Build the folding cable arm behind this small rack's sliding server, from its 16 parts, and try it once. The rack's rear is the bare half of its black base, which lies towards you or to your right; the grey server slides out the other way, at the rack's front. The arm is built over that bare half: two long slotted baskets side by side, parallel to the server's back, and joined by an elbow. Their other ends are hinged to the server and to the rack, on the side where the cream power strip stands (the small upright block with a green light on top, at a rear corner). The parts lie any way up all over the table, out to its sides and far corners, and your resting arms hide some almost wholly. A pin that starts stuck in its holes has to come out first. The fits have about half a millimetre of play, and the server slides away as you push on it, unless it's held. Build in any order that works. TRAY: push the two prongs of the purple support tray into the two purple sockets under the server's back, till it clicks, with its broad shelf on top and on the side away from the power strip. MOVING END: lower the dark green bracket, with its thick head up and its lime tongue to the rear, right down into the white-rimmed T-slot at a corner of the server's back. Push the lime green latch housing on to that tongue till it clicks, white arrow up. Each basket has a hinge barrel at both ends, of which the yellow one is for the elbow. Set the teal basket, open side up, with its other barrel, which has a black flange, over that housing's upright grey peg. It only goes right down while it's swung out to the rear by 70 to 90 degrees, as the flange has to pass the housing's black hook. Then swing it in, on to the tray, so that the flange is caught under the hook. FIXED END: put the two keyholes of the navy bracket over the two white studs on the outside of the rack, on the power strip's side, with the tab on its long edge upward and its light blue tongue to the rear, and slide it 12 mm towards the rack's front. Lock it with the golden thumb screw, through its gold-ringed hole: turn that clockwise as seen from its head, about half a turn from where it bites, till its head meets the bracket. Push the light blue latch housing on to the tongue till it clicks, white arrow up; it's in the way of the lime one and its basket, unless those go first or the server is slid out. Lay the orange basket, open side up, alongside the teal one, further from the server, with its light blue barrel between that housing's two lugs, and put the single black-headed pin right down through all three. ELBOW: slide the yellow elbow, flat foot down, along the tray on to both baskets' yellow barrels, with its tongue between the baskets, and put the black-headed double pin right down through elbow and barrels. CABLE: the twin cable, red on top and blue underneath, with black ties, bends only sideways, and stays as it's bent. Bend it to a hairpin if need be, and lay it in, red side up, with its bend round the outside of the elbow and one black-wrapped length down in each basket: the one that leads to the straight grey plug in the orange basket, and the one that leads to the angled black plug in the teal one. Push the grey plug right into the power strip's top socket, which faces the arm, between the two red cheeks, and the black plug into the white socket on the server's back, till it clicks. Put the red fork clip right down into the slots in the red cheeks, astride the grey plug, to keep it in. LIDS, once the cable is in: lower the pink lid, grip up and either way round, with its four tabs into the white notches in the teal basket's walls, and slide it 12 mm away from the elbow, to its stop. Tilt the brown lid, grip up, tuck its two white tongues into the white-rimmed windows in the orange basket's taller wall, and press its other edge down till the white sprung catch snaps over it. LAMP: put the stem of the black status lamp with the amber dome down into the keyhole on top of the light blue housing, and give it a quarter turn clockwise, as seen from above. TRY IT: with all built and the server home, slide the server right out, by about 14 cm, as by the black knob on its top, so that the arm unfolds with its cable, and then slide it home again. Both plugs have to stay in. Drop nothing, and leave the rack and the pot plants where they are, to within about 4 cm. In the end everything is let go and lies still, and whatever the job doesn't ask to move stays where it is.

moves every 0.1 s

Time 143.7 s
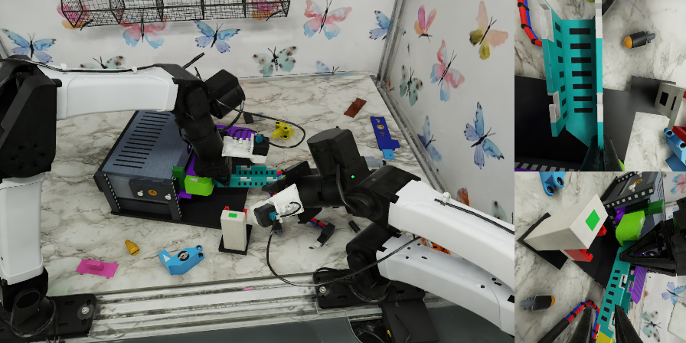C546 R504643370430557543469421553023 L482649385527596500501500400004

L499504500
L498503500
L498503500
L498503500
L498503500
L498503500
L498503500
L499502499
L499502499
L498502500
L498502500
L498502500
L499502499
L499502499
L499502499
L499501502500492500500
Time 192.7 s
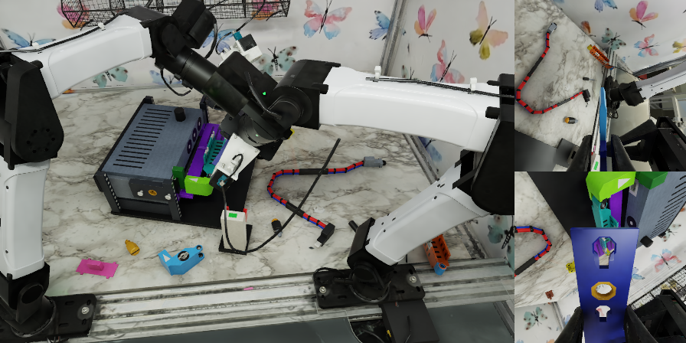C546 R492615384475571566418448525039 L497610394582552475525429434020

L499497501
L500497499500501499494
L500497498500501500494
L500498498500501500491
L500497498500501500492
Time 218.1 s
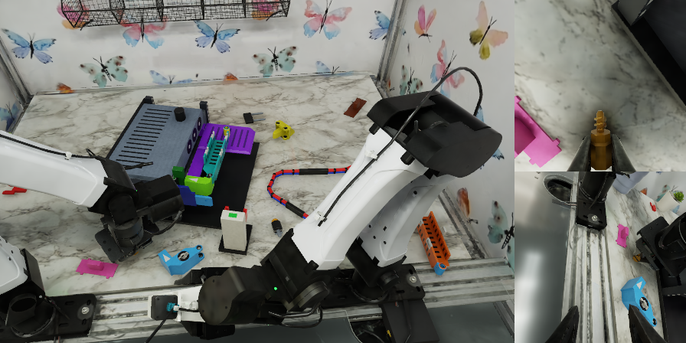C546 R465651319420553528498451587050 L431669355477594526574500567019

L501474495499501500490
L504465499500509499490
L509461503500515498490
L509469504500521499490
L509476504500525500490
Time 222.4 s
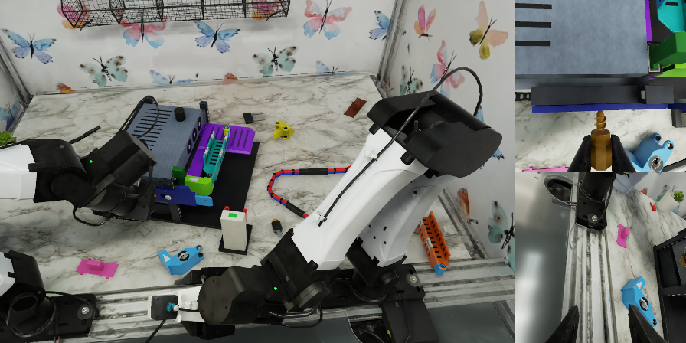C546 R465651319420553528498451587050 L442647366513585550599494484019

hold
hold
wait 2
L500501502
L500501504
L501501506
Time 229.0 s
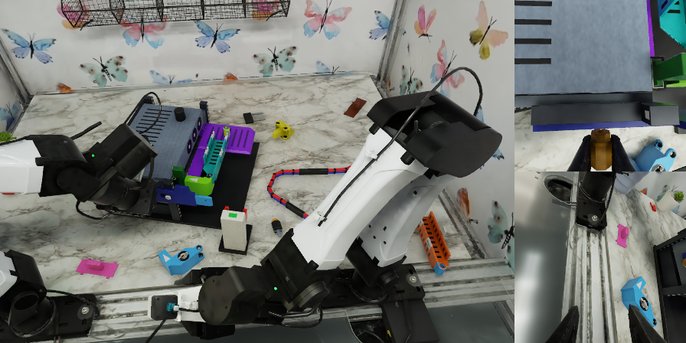C546 R465651319420553528498451587050 L442647369513586550598495483019

L502500503
L502499503
L502499503
L502500503
L502500503
L502499503
L502499503
L501500500
L501500497
L500500497
L500500497
L500500497
L500500497
L500500497
L500500497
L499500498
L499500498
L499500498
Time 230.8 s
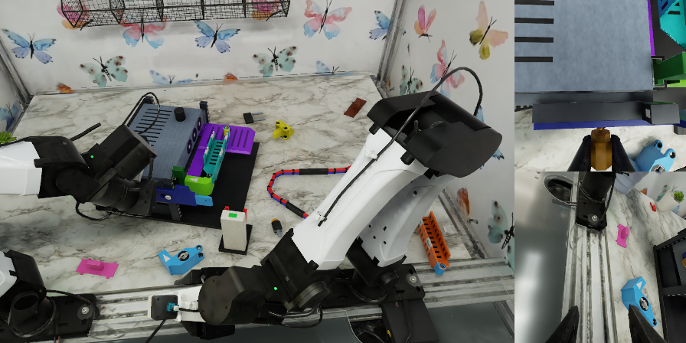C546 R465651319420553528498451587050 L442647369513585551598494484019

hold
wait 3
L501501499
L501501499
L501501501
L501501503
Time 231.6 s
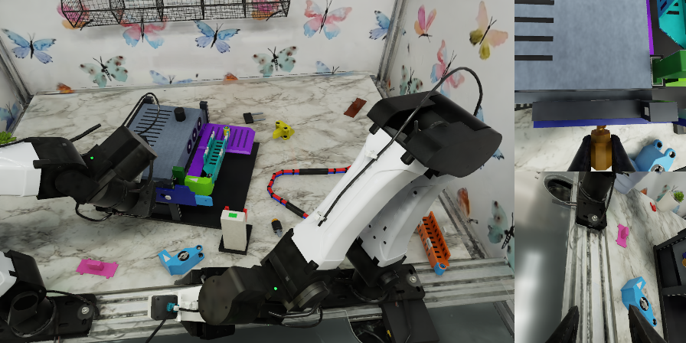C546 R465651319420553528498451587050 L442647369513585551598494484019

L501501505
L502501506
L503501506
L503500506
L502500505
L502500504
L502500504
L502500504
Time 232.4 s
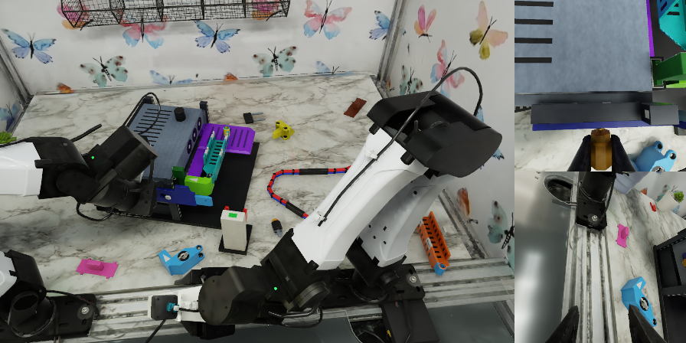C546 R465651319420553528498451587050 L442647369513585551598494483019

L502500504
L502500503
L502500504
L502500504
L502500504
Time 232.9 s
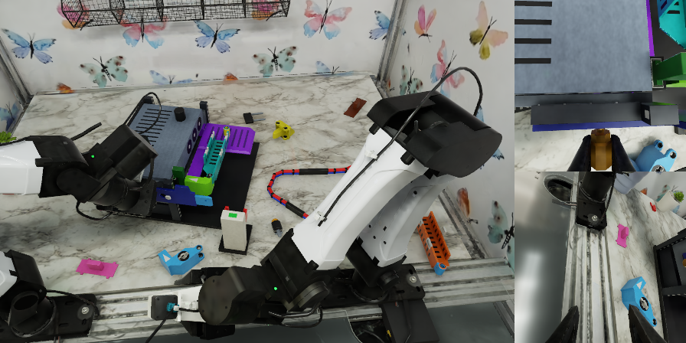C546 R465651319420553528498451587050 L442647369513585550598495483019

L502500503
L502500503
L502500504
L502499504499500491490
L502498504498500483490
L502497504497500477490
L502497504498500475490
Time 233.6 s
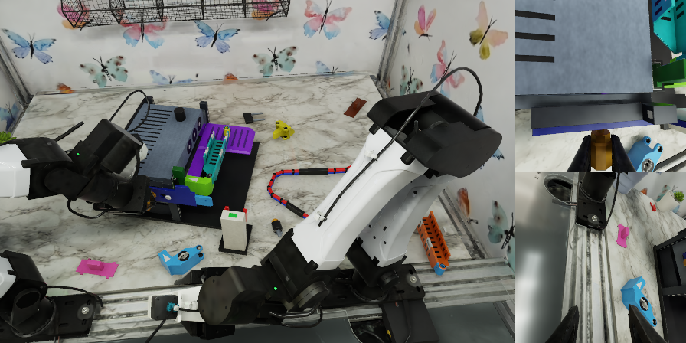C546 R465651319420553528498451587050 L442647369527584546596478484019

L502497505499500475490
L502497505499500475490
L502498505501500483490
L502498505502500491490
L502498505503500497490
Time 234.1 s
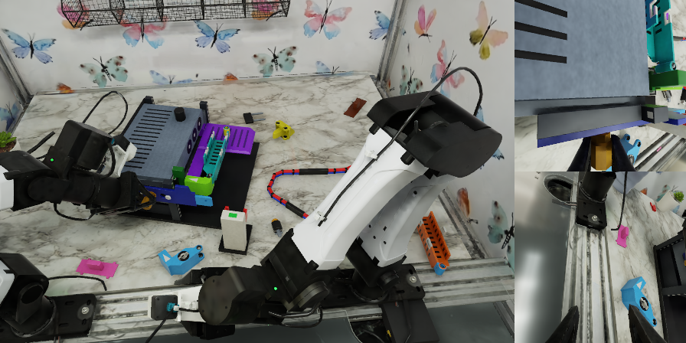C546 R465651319420553528498451587050 L442647370546577544588455486019

L501498503
L501499503
L501499503
L501499503
L501498503
L501498503
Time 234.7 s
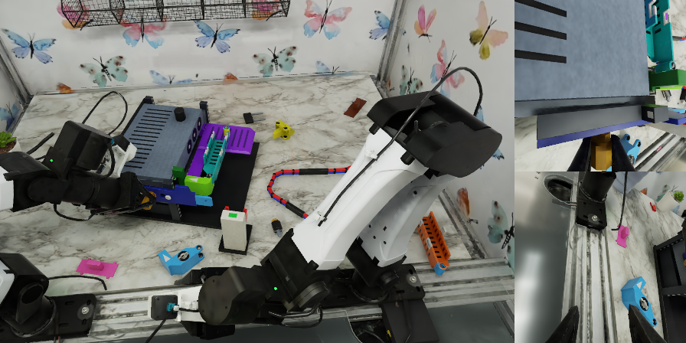C546 R465651319420553528498451587050 L442648370546577544588455485019

L501498503
L501498503
L501498503
L501498503
L501499502503499507490
L501498502504498515490
L500498503506497522490
L500496503506497525490
L499496504506497525490
L499496503506497525490
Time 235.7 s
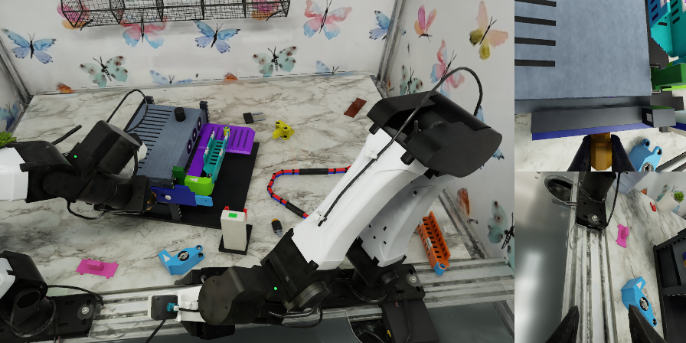C546 R465651319420553528498451587050 L442647370523584549597483483019

L499497503505497525490
L499497503505497525490
L499499502505497525490
L499499502506498525490
L499499502506498525490
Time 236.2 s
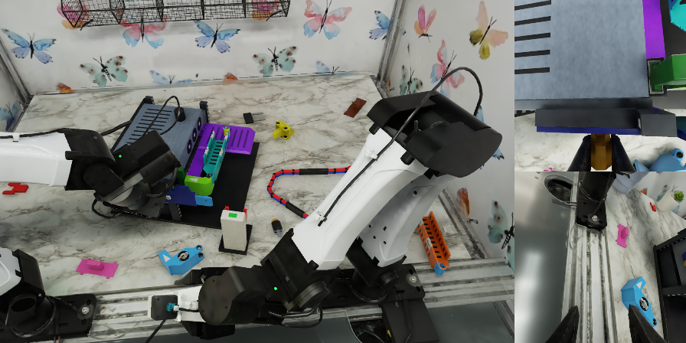C546 R465651319420553528498451587050 L442647370493584554597518483019

L499499502505498525490
L500499502505498525490
L500499501505498525490
L500499501505498525490
L501498501506499525490
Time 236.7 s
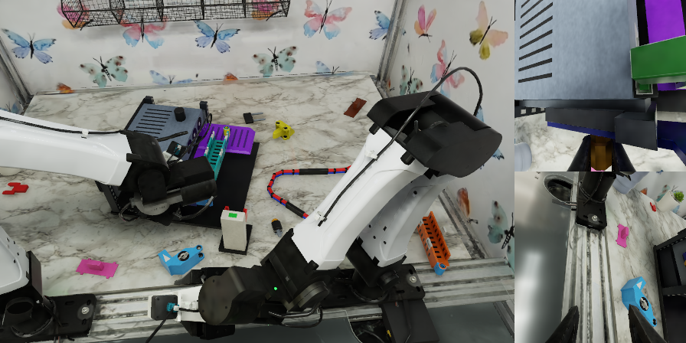C546 R465651319420553528498451587050 L442646370465573559584552484019

L501498501506499524490
L501498501506499524490
L501498501506499524490
L501498501506499525490
L501498501505499517490
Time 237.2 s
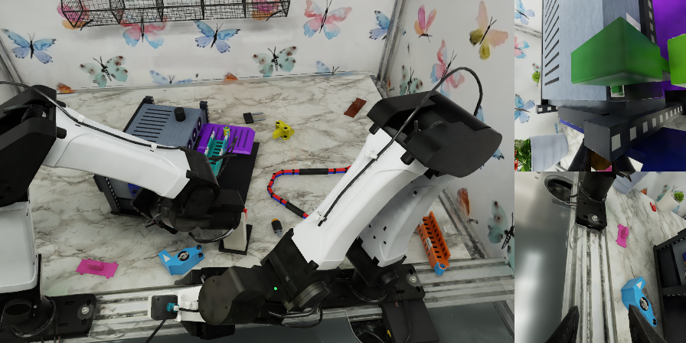C546 R465651319420553528498451587050 L442646370444555562562578487019

L501498501504499509490
L502499501503500502490
L502499501
L502499501
L502499501
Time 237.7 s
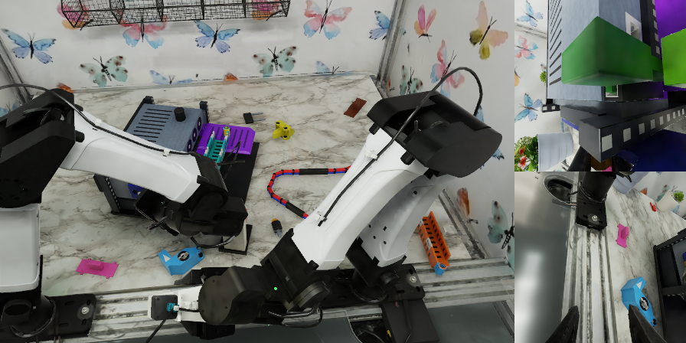C546 R465651319420553528498451587050 L442646370442552563559580489019

L502499501
L502498501
L502498501
L502499501
L502498501
L502498501
L502498501
L502498501500500501514
L502498501500501501514
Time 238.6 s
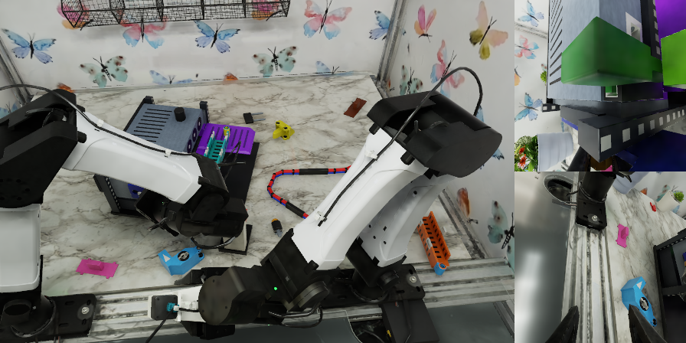C546 R465651319420553528498451587050 L443647371442552563560579490025

L502498501500501501512
L496495499500500504500
L494494498499500505500
L494494498499500505500
L494495497499500504500
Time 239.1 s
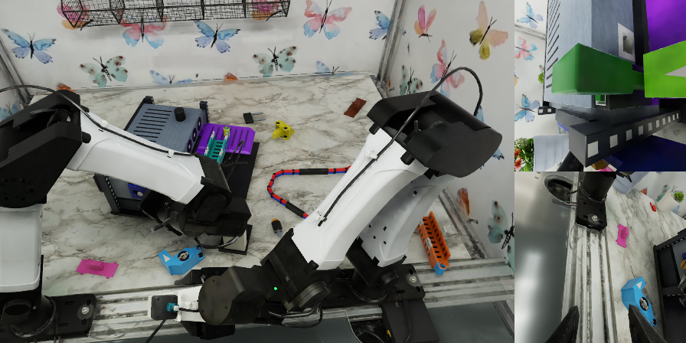C546 R465651319420553528498451587050 L444647371442551564560579491032

L496496498
L498498498
hold
hold
hold
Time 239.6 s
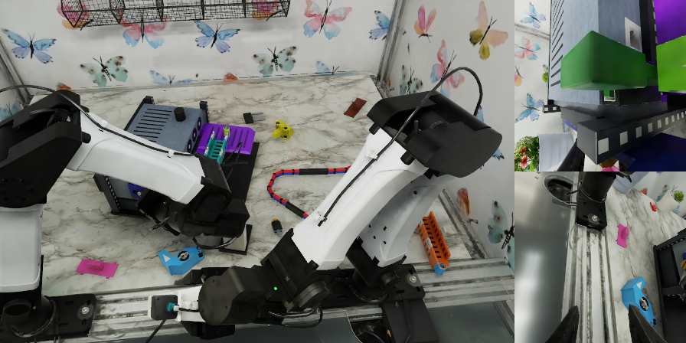C546 R465651319420553528498451587050 L443646371441550563558581490032

hold
L500500500500502492500
L499500499499503484500
L499500498499505477500
L502499498499505473500
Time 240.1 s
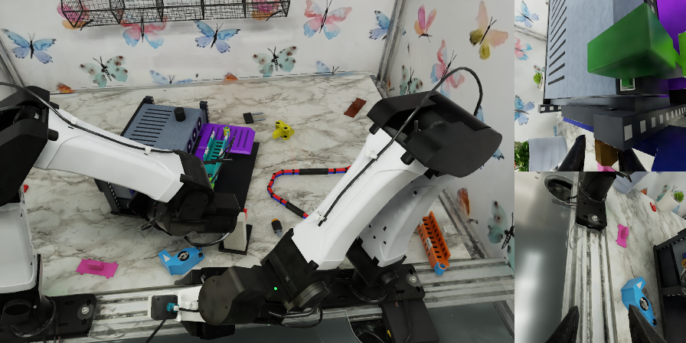C546 R465651319420553528498451587050 L441645370450556566568573489032

L505503499498505472500
L506507500497505473500
L506508500497506473500
L507507500497506472500
L508505500497506472500
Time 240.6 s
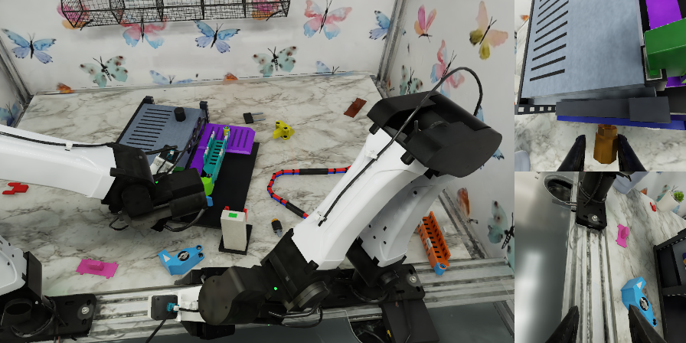C546 R465651319420553528498451587050 L440646369474570567587546485032

L508505501497506472500
L508505500497507473500
L508504500497507473500
L509503500498507473500
L508503500498507474500
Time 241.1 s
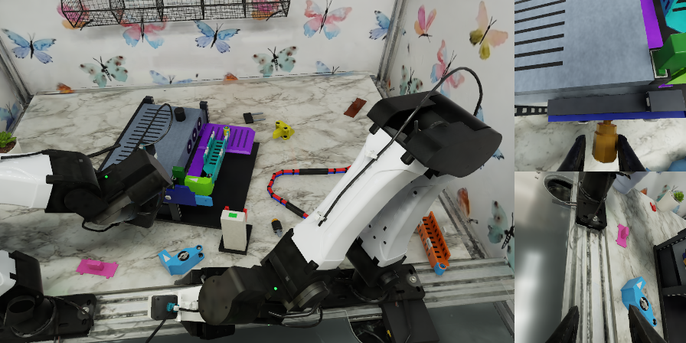C546 R465651319420553528498451587050 L440647369502576565597514481032

L508503500498507474500
L508502501498508474500
L508501501499508474500
L508501501499508474500
L508500500500507474500
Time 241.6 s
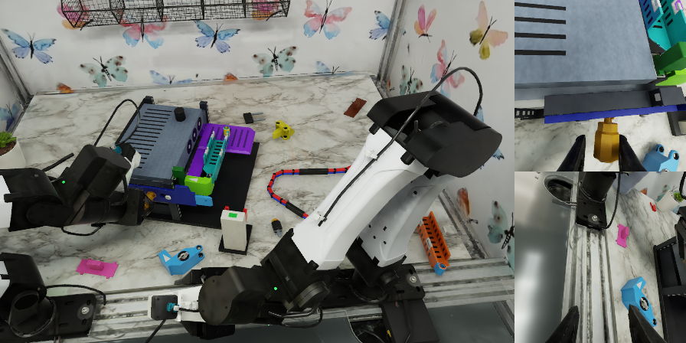C546 R465651319420553528498451587050 L440649369529574561595481477032

L508500500500507474500
L509499500500507473500
L509499500500507473500
L508499500500507474500
L508498500500507473500
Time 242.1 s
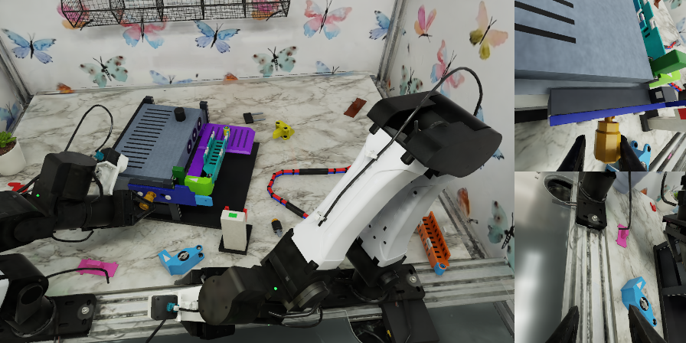C546 R465651319420553528498451587050 L441651369554562556583450475032

L507496500501505481500
L506494500503504488500
L505494501504502493500
L504493502504502495500
L504492503505502495500
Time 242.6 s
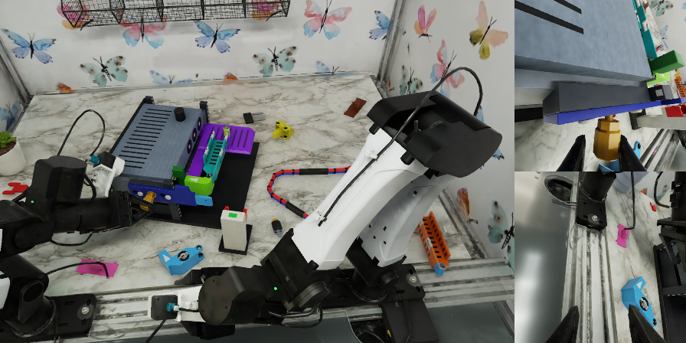C546 R465651319420553528498451587050 L441652368561558554577441476032

L504492503505502496500
L504492503505502496500
L503493503505502497500
L503493503504501498500
L503494503504501499500
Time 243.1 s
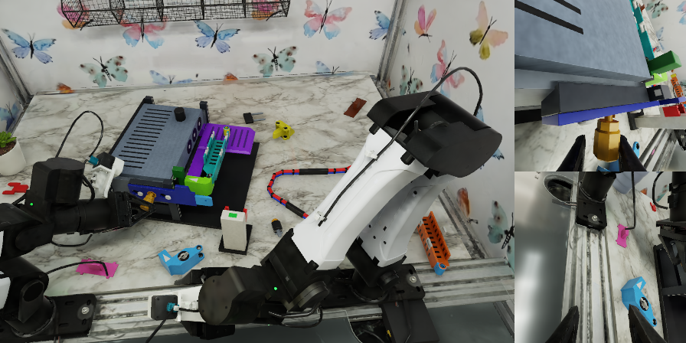C546 R465651319420553528498451587050 L442652368563555554575439475032

L502494503503501499500
L502496502
L501497501
hold
hold
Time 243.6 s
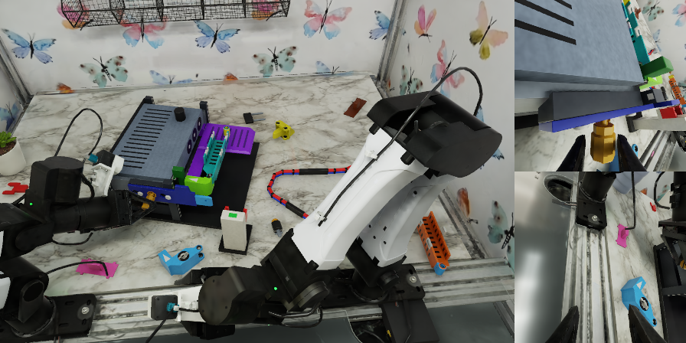C546 R465651319420553528498451587050 L442650369564554555575439473032

hold
L501499499500500500469
L501499499500500500469
L500500500499500500480
L499501500499499500480
L499500500500499501480
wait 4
L500499500495499501490
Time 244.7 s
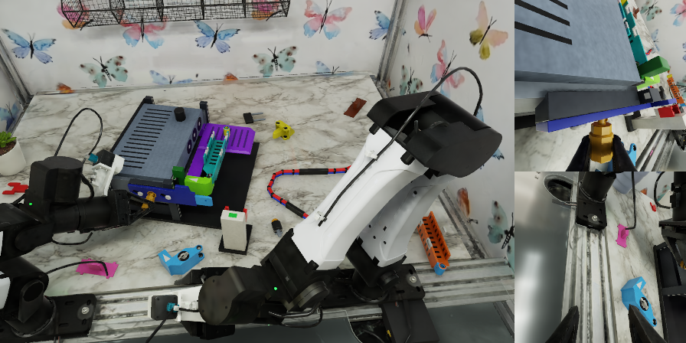C546 R465651319420553528498451587050 L442650369564553555574439472021

L500499500490498502490
L501498499486498502490
L502496499485498502490
L502496499485498502490
L503496498485498503490
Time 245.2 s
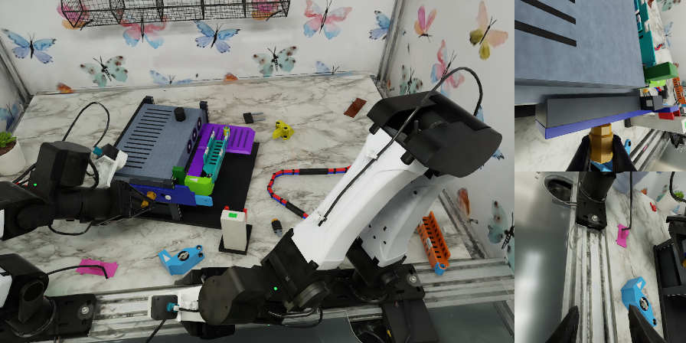C546 R465651319420553528498451587050 L443649368560565547578439484021

L502498498491498510490
L502499499497499517490
L500500500501499522490
L499501501503499524490
L499501501504499525490
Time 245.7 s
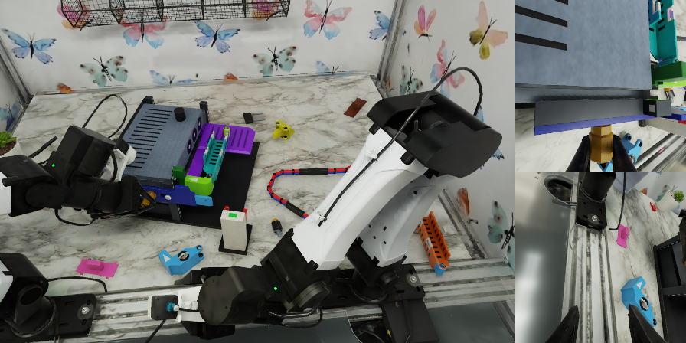C546 R465651319420553528498451587050 L442648368541579546591460487021

L499501502504499525490
L499500502504499525490
L499500501504498525490
L499500501505498525490
L499501501505498525490
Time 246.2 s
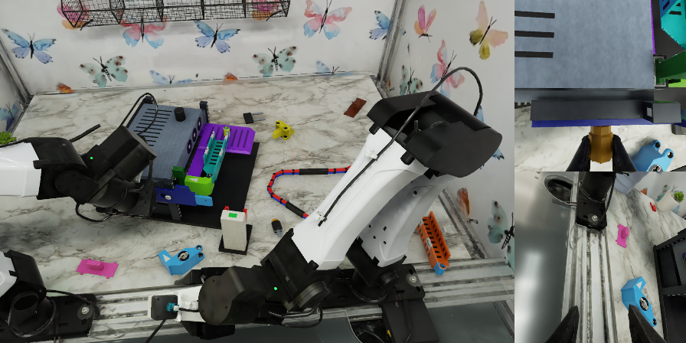C546 R465651319420553528498451587050 L442648369511585551599496485021

L499500501504499525490
L499500500504499525490
L499500500504499525490
L499500500505499524490
L499500500505499524490
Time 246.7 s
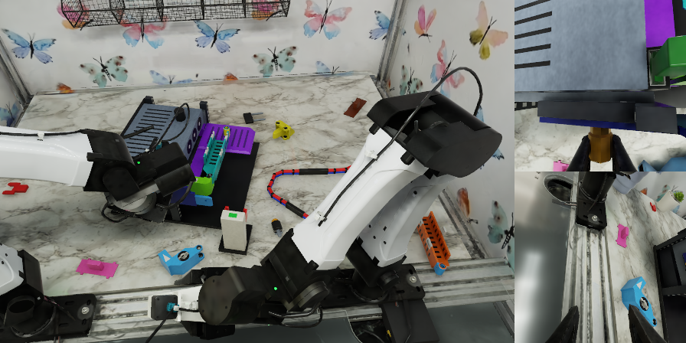C546 R465651319420553528498451587050 L442647369482581555594531486021

L499500500505499525490
L499500500505499525490
L499500500505499526490
L499500499504499517490
L499500499503500509490
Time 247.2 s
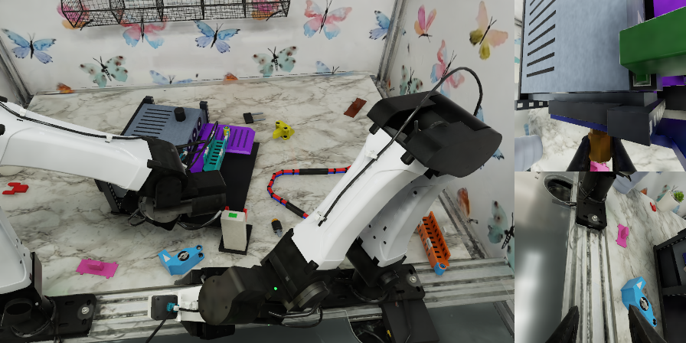C546 R465651319420553528498451587050 L442647369459570559581558488020

L500500499502500503490
hold
hold
L501500500502501507490
L500500501503503514490
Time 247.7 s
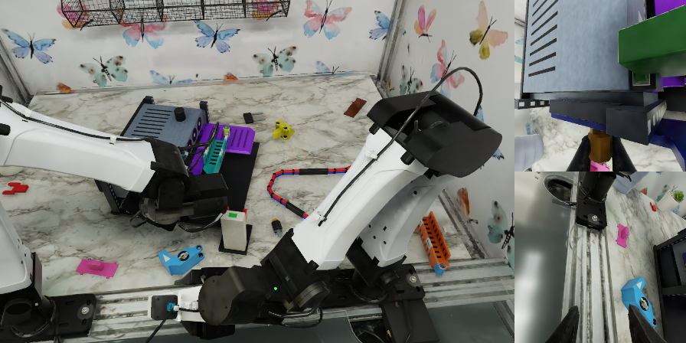C546 R465651319420553528498451587050 L442647369457567560579561489020

L500500501503502518490
L499500501504501520490
L499500500503500513490
L500500500502500507490
hold
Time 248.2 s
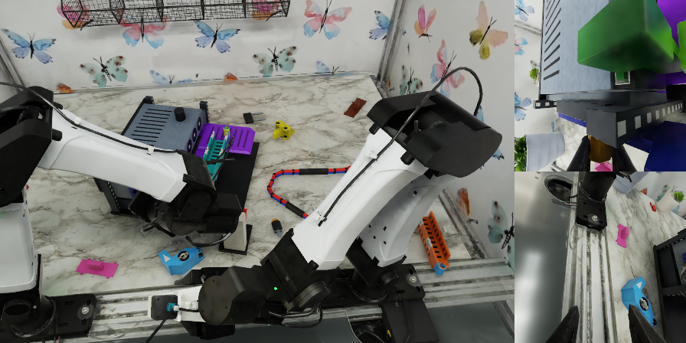C546 R465651319420553528498451587050 L442646369446557562566574490020

hold
hold
L501501501500501501514
L501501501500501501513
L501501500500501501511
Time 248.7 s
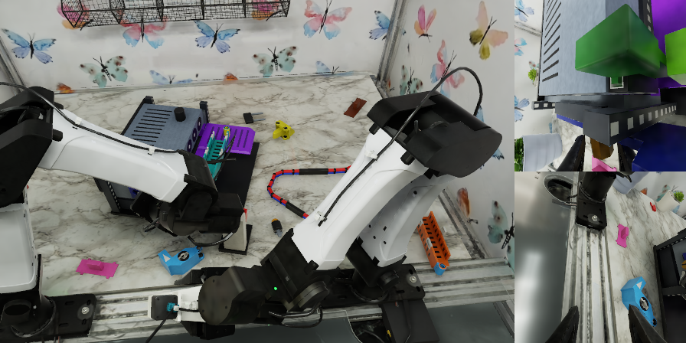C546 R465651319420553528498451587050 L443646369448557563568573490032

L496501499
L494501499499500503500
L494500499499500503500
L494500499499500503500
L494500499499500503500
L494500499499499503500
L494500499
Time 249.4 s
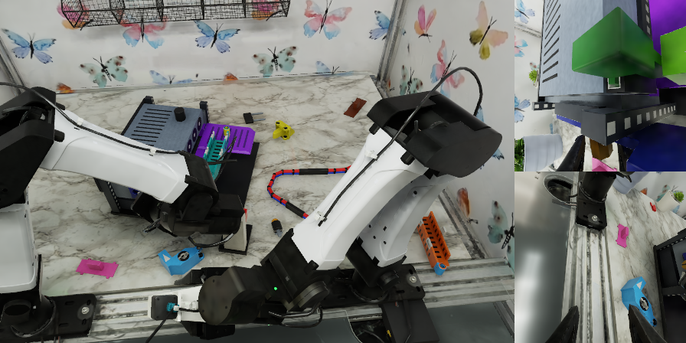C546 R465651319420553528498451587050 L443647369447556564566574490032

L496500499
L498501499
hold
hold
hold
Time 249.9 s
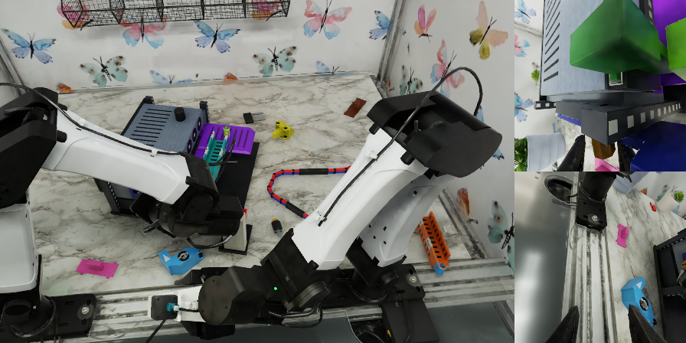C546 R465651319420553528498451587050 L442647369446556563565575489032

hold
hold
L500500500500502491500
L501499500500504483500
L503498500500505476500
L509494502500505469500
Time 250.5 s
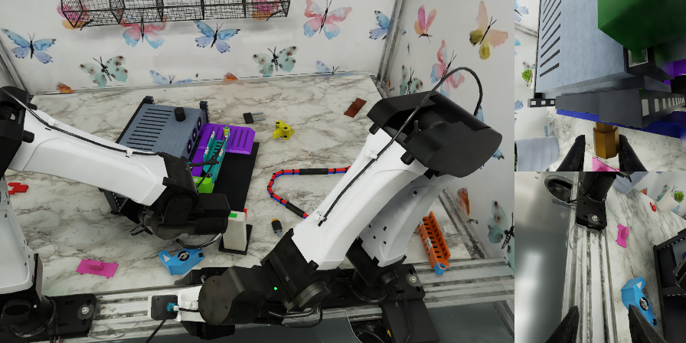C546 R465651319420553528498451587050 L439647368454561565573568488032

L512497503499505468500
L512501503498506468500
L512501503498506469500
L513500503499506469500
L513498504499506470500
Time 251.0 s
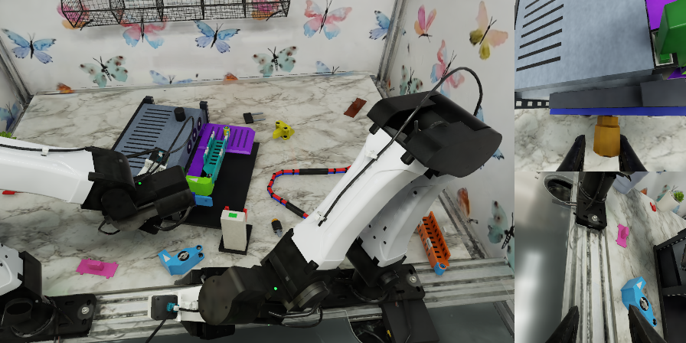C546 R465651319420553528498451587050 L439648368482574565592537484032

L512497504499507470500
L512496504499507470500
L512495504500507470500
L512494505500506471500
L510494505500506472500
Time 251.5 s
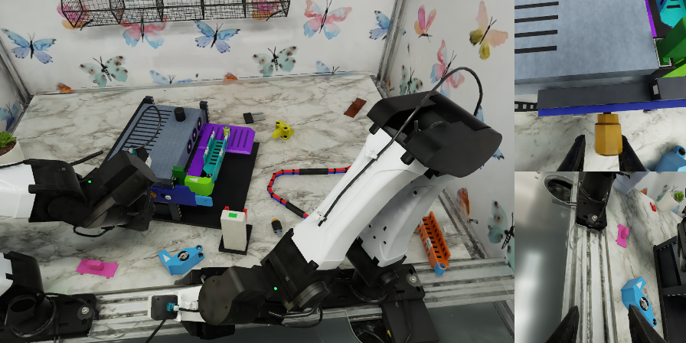C546 R465651319420553528498451587050 L440650368513577562598501479032

L509493505501506472500
L508492506501506471500
L507492506502505472500
L506491506502504472500
L505491506502504473500
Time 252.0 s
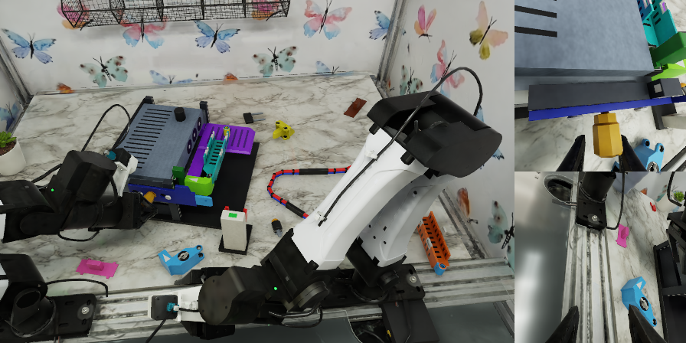C546 R465651319420553528498451587050 L442651367543570557590465475032

L504491507502503473500
L504491507502503473500
L503490508502502473500
L502488508503501480500
L502486509505499487500
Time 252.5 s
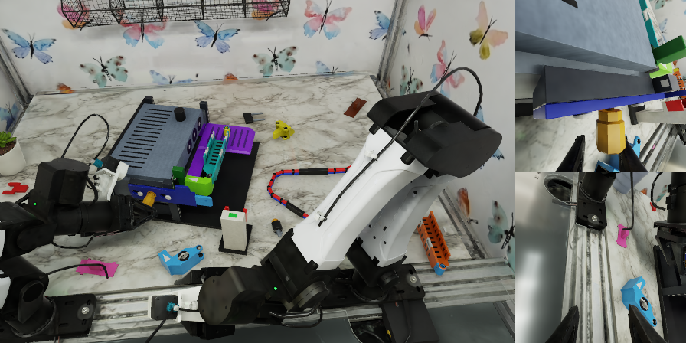C546 R465651319420553528498451587050 L443654366564559550575439475032

L501484511507498493500
L501483512508498494500
L501482512509498495500
L501482512509498495500
L501483512509498496500
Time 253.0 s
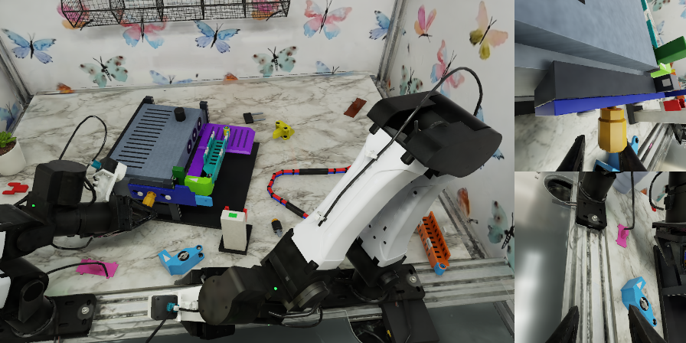C546 R465651319420553528498451587050 L443654366565557550574437476032

L501484512508498496500
L502484511508498497500
L502485511507498497500
L502485511507498498500
L502485511507498498500
L501486511507498498500
L501486511507498498500
L501486510507498498500
L501486510507498498500
L501487510507498498500
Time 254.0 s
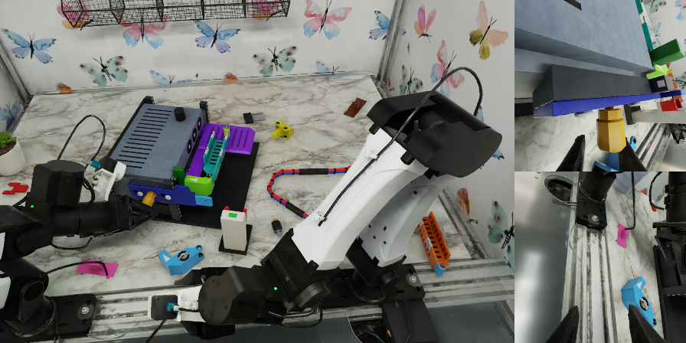C546 R465651319420553528498451587050 L443653366566556550573436475032

L501487510506498498500
L501488510506498498500
L501488510506498499500
L500489510505497499500
L499490509505497499500
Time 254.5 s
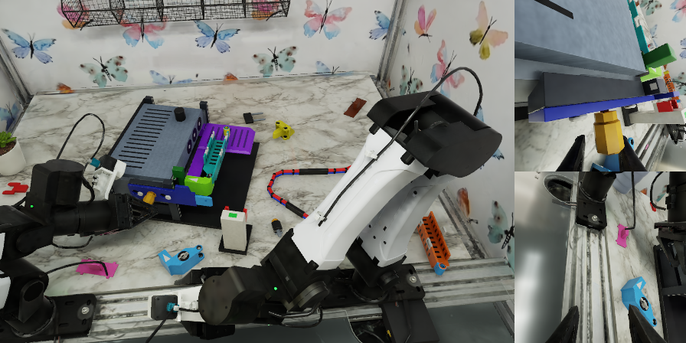C546 R465651319420553528498451587050 L443651368566553553572436474032

L499491509504497500500
L503496500
L506502493497505500500
L507503491496505500500
L506504491496505500500
